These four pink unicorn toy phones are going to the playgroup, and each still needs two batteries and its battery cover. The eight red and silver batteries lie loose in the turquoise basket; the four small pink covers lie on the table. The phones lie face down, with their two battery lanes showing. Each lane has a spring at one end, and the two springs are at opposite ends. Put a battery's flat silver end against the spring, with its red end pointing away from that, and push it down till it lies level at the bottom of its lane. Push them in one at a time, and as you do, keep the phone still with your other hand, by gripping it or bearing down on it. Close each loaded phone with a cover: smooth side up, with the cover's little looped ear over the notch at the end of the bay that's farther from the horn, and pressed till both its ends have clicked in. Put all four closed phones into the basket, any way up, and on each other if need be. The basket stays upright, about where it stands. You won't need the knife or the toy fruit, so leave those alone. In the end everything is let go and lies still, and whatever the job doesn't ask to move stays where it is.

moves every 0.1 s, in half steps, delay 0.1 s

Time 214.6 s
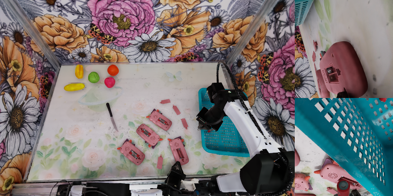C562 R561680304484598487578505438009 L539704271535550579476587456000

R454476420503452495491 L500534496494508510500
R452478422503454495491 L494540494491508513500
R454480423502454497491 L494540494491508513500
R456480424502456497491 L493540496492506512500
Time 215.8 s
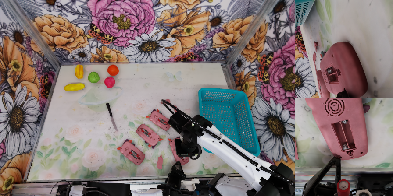C562 R542688276503598478600499508009 L539704271536549579476587457000

R495526511505478503491 L493538496492506512500
R498522511505480503491 L493538496492506512500
R500524507503480502491 L493538496492506512500
R500522504503482502491 L493538496492506512500
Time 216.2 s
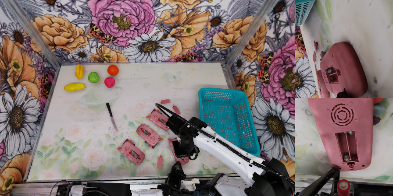C562 R541693277504598479599499517009 L539704271536549579476587457000

R500518504503484502491 L493538496492506512500
R500514504504486500491 L493538496492506512500
R500514504504488500491 L493538496492506512500
R501514503503488499491 L493538496492506512500
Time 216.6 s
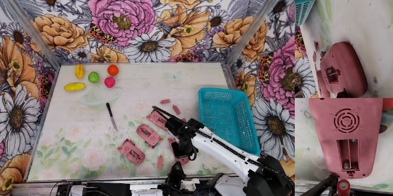C562 R541696277505598480597499523009 L539704271536549579476587457000

R502512504502490501491 L493538496492506512500
R502506504502492501491 L493538496492506512500
R501502503502494501491 L493538496492506512500
L493538496492506512500
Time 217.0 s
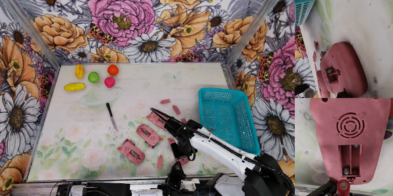C562 R541697277506598480597499526009 L539704271536549579476587457000

R503498502 L493538496492506512500
R503498502 L493538496492506512500
R504496500 L493538496492506512500
R504496500 L493538496492506512500
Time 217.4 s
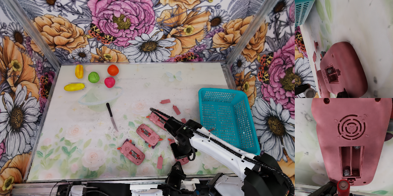C562 R541697277506598480596500527009 L539704271536549579476587457000

R503496499 L493538496492506512500
L493538496492506512500
L493538496492506512500
L493538496492506512500
L493538496492506512500
L493538496492506512500
L493538496492506512500
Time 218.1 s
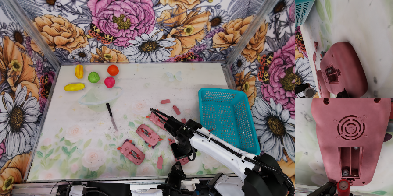C562 R541697277506598481596499528009 L539704271536549579476587457000

L493538496492506512500
L493538496492506512500
L493538496492506512500
L493538496492506512500
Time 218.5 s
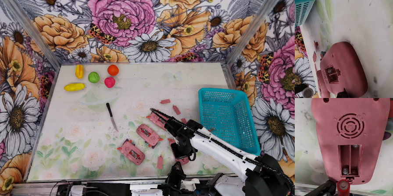C562 R542697277506598481596499528009 L539704271536549579476587457000

R500506504 L493538496492506512500
R502514508500498500491 L493538496492506512500
R502520508 L493538496492506512500
R499526509500496500491 L493538496492506512500
R498528511 L493538496492506512500
R495530511 L493538496492506512500
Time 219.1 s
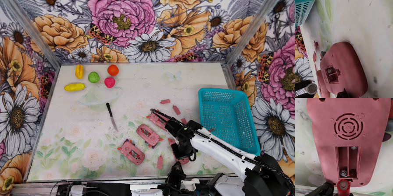C562 R542699277506598481596499529009 L539704271536549579476587457000

R495526511502496501491 L493538496492506512500
R495524511 L493538496492506512500
R495524511 L493538496492506512500
R496520510 L493538496492506512500
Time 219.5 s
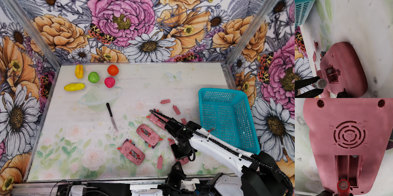C562 R542701277506598481595500530009 L539704271536549579476587457000

R497518508 L493538496492506512500
R496514507 L493538496492506512500
R496512507 L493538496492506512500
R496510507 L493538496492506512500
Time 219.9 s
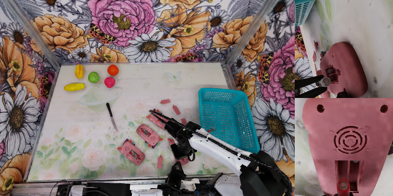C562 R542702278506598482595500531009 L539704271536549579476587457000

R497510505 L493538496492506512500
R497508505 L493538496492506512500
R498504503 L493538496492506512500
R500502504 L493538496492506512500
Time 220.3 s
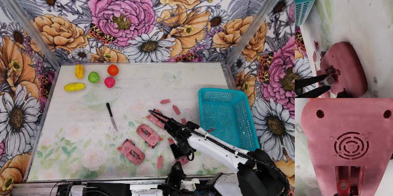C562 R542703278507598481595500531009 L539704271536549579476587457000

L493538496492506512500
L493538496492506512500
L493538496492506512500
L493538496492506512500
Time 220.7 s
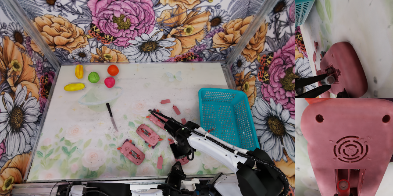C562 R542704279506598482595500531009 L539704271536549579476587457000

R500500500500500500514 L493538496492506512500
R500500500500502500511 L493538496492506512500
R500500500500502500509 L493538496492506512500
L493538496492506512500
L493538496492506512500
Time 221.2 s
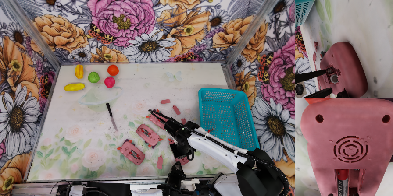C562 R542704279506598482595500531020 L539704271536549579476587457000

L493538496492506512500
R501494498501500503500 L493538496492506512500
R502490497502500508500 L493538496492506512500
R502490497502500508500 L493538496492506512500
R500490496502500508500 L493538496492506512500
R497492498501498506500 L493538496492506512500
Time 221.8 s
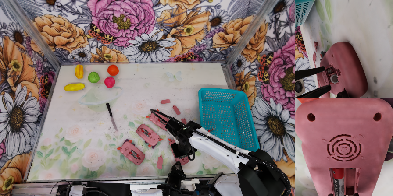C562 R543703279505598482595500530020 L539704271536549579476587457000

R495494497 L493540496492506512500
R495494497 L493538496492506512500
R495494497 L493538496492506512500
R495494497 L493538496492506512500
R495494497 L493538496492506512500
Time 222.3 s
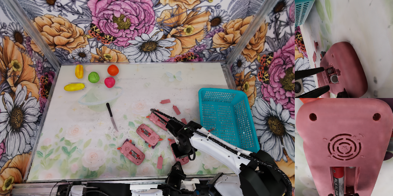C562 R543703279505598482595501530020 L539704271536549579476587457000

R498496496 L493538496492506512500
L493538496492506512500
L493538496492506512500
L493538496492506512500
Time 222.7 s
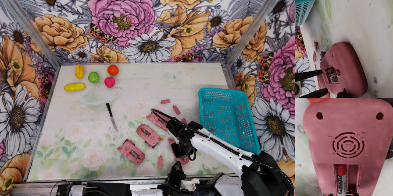C562 R542702279503598483595502530020 L539704271536549579476587457000

L493538496492506512500
R499504497500500500486 L493538496492506512500
R498508496500498500486 L493538496492506512500
R497512498500498500495 L493538496492506512500
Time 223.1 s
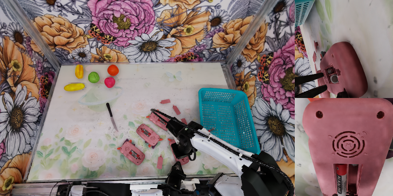C562 R542702278503598482595502530007 L539704271536549579476587457000

R495514504 L493538496492506512500
R492514512 L493538496492506512500
R494516517 L493538496492506512500
R494518517501500498500 L493538496492506512500
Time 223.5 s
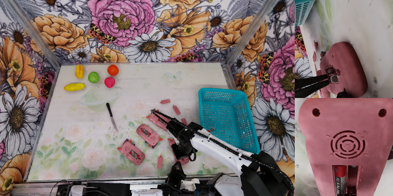C562 R542703278503598482595502531003 L539704271536549579476587457000

R494518520 L493538496492506512500
R496522517 L493538496492506512500
R500526514500500496500 L493538496492506512500
R501528513 L493538496492506512500
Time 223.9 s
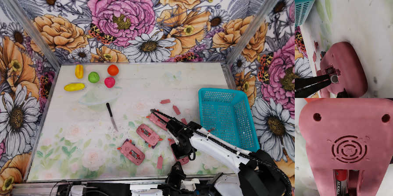C562 R542704278503598481595503531003 L539704271536549579476587457000

R502532511 L493538496492506512500
R505536508502500494500 L493538496492506512500
R506542506500498493500 L493538496492506512500
R510546504501498491500 L493538496492506512500
R510546504501498491500 L493538496492506512500
R510546504501500491500 L493538496492506512500
R511546505501500491500 L493538496492506512500
R511546505501500491500 L493538496492506512500
R511546505501500491500 L493538496492506512500
R510546504501500491500 L493538496492506512500
R511546505501500491500 L493538496492506512500
R511546505501500491500 L493538496492506512500
R511546505501500491500 L493538496492506512500
R505518503500500496500 L493538496492506512500
R500490500500500500500 L493538496492506512500
R498490499 L493538496492506512500
R497490498503502499500 L493538496492506512500
R497496505 L493538496492506512500
R496502510 L493538496492506512500
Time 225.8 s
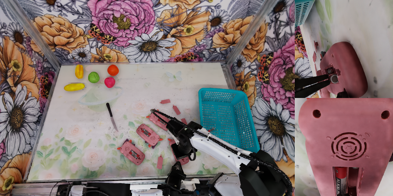C562 R542703278503598481595503531003 L539704271536549579476587457000

R498506515 L493538496492506512500
R494510520 L493538496492506512500
R492512523 L493538496492506512500
R493514526 L493538496492506512500
R493514526 L493538496492506512500
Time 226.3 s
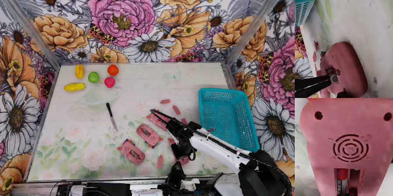C562 R542704278503598481595503531003 L539704271536549579476587457000

R494516525 L493538496492506512500
R496522521505502496500 L493538496492506512500
R499528521505502496500 L493538496492506512500
R499528521505502496500 L493538496492506512500
R501534520504500493500 L493538496492506512500
R505538518504500493500 L493538496492506512500
R506542516505500492500 L493538496492506512500
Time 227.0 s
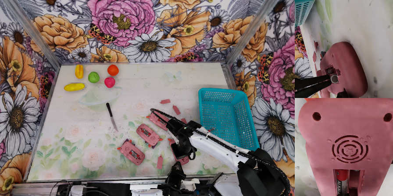C562 R542704278503598479595504531003 L539704271536549579476587457000

R510548514505500492500 L493538496492506512500
R510548514504500490500 L493538496492506512500
R510548514504500490500 L493538496492506512500
R510548514505500492500 L493538496492506512500
R510548514505500492500 L493538496492506512500
R510548514505500492500 L493538496492506512500
R510548514505500492500 L493538496492506512500
R510548514505500492500 L493538496492506512500
R510548514505500492500 L493538496492506512500
R510548514505500492500 L493538496492506512500
R505516508503500495500 L493538496492506512500
R501482503501500498500 L493538496492506512500
R499486494503500499500 L493538496492506512500
R498490489507500500500 L493538496492506512500
R499496494507500500500 L493538496492506512500
R502502497 L493538496492506512500
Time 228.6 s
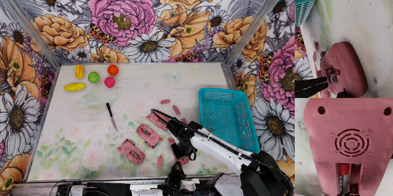C562 R542702277502598481595504532003 L539704271536549579476587457000

R502508508 L493538496492506512500
R499508516502504497500 L493538496492506512500
R499510521504504498500 L493538496492506512500
R496512526 L493538496492506512500
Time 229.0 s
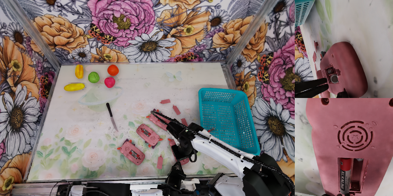C562 R542703277502598481595504532003 L539704271536549579476587457000

R493512529 L493538496492506512500
R492512531 L493538496492506512500
R490510534 L493538496492506512500
R489508536 L493538496492506512500
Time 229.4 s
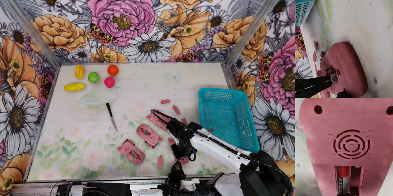C562 R542704278502598480595504530003 L539704271536549579476587457000

R488510533 L493538496492506512500
R491512532507500497500 L493538496492506512500
R495520530507500497500 L493538496492506512500
R496526528508500495500 L493538496492506512500
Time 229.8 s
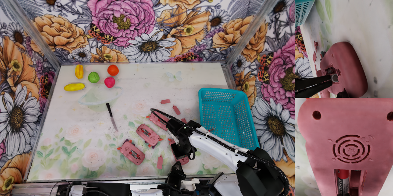C562 R542704278503598478595504530003 L539704271536549579476587457000

R497526527508500495500 L493538496492506512500
R500532526509498494500 L493538496492506512500
R502534523509498494500 L493538496492506512500
R505534518509498494500 L493538496492506512500
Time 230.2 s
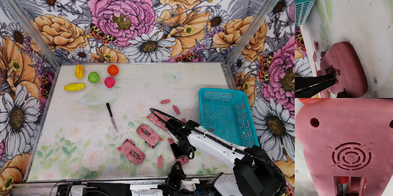C562 R542705278504597478595504530003 L539704271536549579476587457000

R507536514509498494500 L493538496492506512500
R509538515507498493500 L493538496492506512500
R509536515507498493500 L493538496491506513500
R509536515507498493500 L493538496492506512500
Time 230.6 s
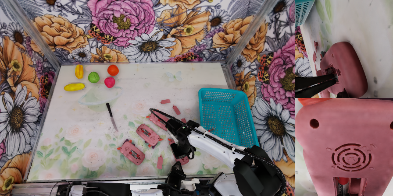C562 R542706278503597478595504530003 L539704271536549579476587457000

R509536515507498493500 L493538496492506512500
R509536515507498493500 L493538496492506512500
R509536515507498493500 L493538496492506512500
R507536514507498493500 L493538496492506512500
R509536515507498493500 L493538496492506512500
R509536515507498493500 L493538496492506512500
R505510508505500496496 L493538496492506512500
R500484500501500498500 L493538496492506512500
R500462500 L493538496492506512500
R500442504 L493538496492506512500
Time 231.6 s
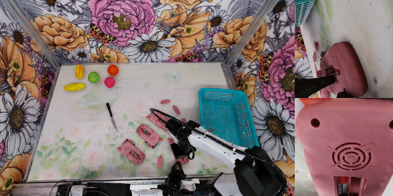C562 R542705278504597477595503530000 L539704271536549579476587457000

R496412510506518499500 L493538496491506513500
R496394510506534499500 L493538496492506512500
R504390505502548497500 L493538496492506512500
R509394501499554494500 L493538496492506512500
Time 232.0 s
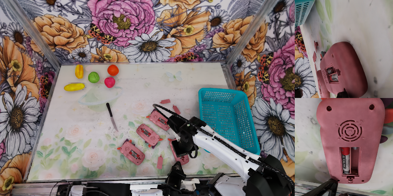C562 R541691280500598482598504522000 L539704271536549579476587457000

R523412505495560492500 L493538496491506513500
R531424510495562492500 L493538496491506513500
R547444523497562493500 L493538496492506512500
R555458533498560496500 L493538496492506512500
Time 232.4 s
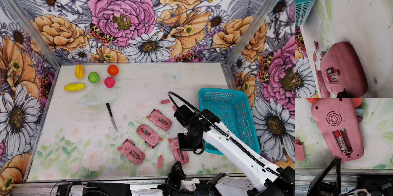C562 R544680281497598481600502496000 L539704271536549579476587457000

R565474544499556497500 L493538496491506513500
R565482551501552498500 L493538496491506513500
R564488555504548498500 L493538496491506513500
R565492558504546498500 L494538494492508512500
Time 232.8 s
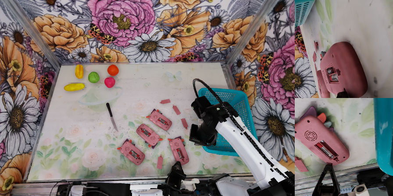C562 R557676288492598482593501463000 L539704271536549579476587457000

R567496562502546497500 L493538496491506513500
R570498566500546496500 L493538496491506513500
R570500569500544496500 L493538496492506512500
R571500567502544497500 L493538496492506512500
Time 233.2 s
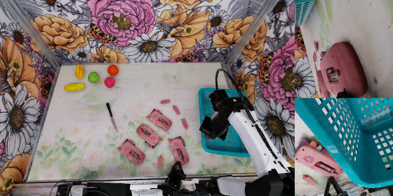C562 R568676296488598484581500441000 L539704271536549579476587457000

R573500568503546495500 L493538496491506513500
R575502569503546495500 L493538496491506513500
R570510569503550495500 L493538496492506512500
R567522566503552495500 L493538496492506512500
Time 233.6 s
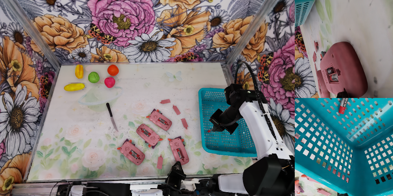C562 R578676303485598486566499425000 L539704271536549579476587457000

R554540556503554495500 L493538496492506512500
R545554552505556496500 L493538496491506513500
R530566543505552496500 L493538496492506512500
R517574530502548497500 L493538496492506512500
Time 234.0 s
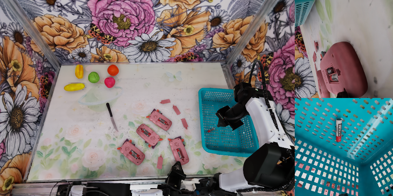C562 R587683309484598491542499409000 L539704271536549579476587457000

R510570525501542498500 L493538496492506512500
R509548527504530498500 L493538496491506513500
R509540527504526498500 L493538496491506513500
R508538524504524498500 L493538496492506512500
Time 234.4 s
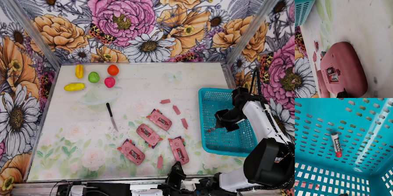C562 R587690310483598493529498404000 L539704271536549579476587457000

R506540516501522498500 L493538496492506512500
R507538514501520498500 L493538496492506512500
R507534514501518498500 L493538496491506513500
R507530514501516498500 L493538496492506512500
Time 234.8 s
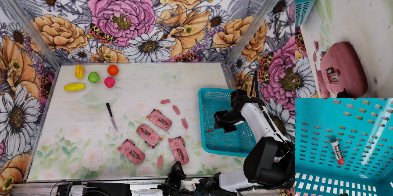C562 R587694310482598494521498402000 L539704271536549579476587457000

R507528514501514498500 L493538496492506512500
R506530513498514499500 L493538496492506512500
R507528512498514499500 L493538496491506513500
R505524510498510499500 L493538496491506513500
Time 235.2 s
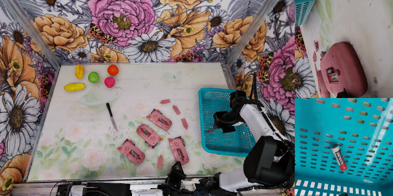C562 R587696311483598496517499401000 L539704271536549579476587457000

R506518509498508499500 L493538496492506512500
R506514509500506500500 L493538496492506512500
R506514509 L493538496491506513500
R505514508 L493538496491506513500
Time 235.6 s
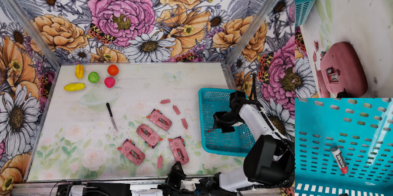C562 R587697311482598497514499401000 L539704271536549579476587457000

R504512505 L494538494492506512500
R502508504 L493538496492506512500
L493538496492506512500
L493538496491506513500
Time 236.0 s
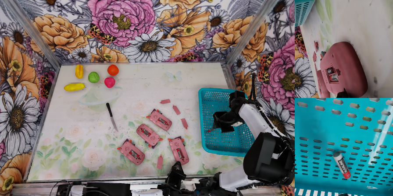C562 R588699312482598496513499401000 L539704271536549579476587457000

L493538496492506512500
L493538496492506512500
L493538496491506513500
R497514498498502499530 L493538496491506513500
R493526496498502499530 L493538496492506512500
R492536497498504499521 L493538496492506512500
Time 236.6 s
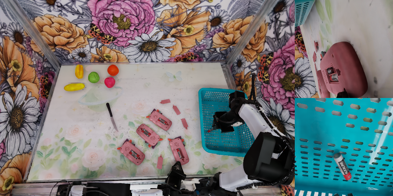C562 R588700312482598496512498401019 L539704271536549579476587457000

R496534502 L493538496491506513500
R496528510 L493538496492506512500
R498524511 L493538496492506512500
R496520510 L493538496491506513500
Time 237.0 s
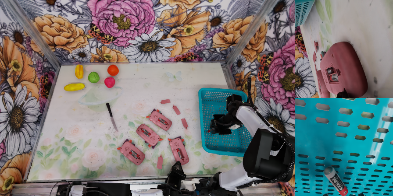C562 R587705311482598495509497400030 L539704271536549579476587457000

R495516508 L493538496491506513500
R496514507 L493538496492506512500
R496516507 L493538496492506512500
R497514505 L493538496492506512500
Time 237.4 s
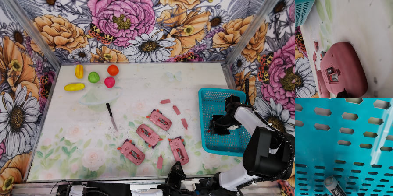C562 R587709311482598496509497400030 L539704271536549579476587457000

R497510505 L493538496491506513500
R497504505 L493538496491506513500
R497504505 L493538496492506512500
R497504505 L493538496492506512500
R497504505 L494538494492506512500
R497504505 L493538496491506513500
R497504505 L493538496491506513500
R497504505 L493538496492506512500
R495504504503498499470 L493538496492506512500
